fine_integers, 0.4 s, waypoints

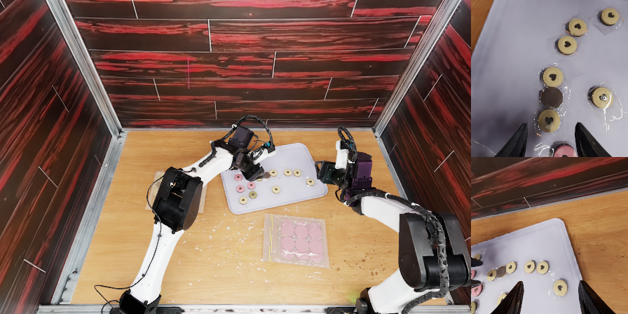R 447 -254 138, 84 21 -49, 6 -95 -30, 53. L 483 -36 55, 25 -55 -80, -90 -43 2, 46. Camera -126 52 899, 63 0 -78, 0 -100 0
44678,-25376,13815,-24840,1309,-13835,5320,48317,-3559,5536,22783,-14276,7437,4604

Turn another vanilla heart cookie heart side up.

44686,-25376,13827,-24836,1308,-13841,5428,49933,-6446,4274,22771,-14271,7575,4694
